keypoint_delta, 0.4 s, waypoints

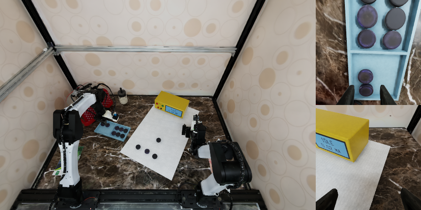R 237 756 505, 8 42 90, 100 -4 -7, 94. L -332 782 551, 12 99 -4, -27 -1 -96, 37. Camera 845, 1 74 67, 100 -2 0

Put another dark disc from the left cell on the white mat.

R500500500 L486532512500499501503500491
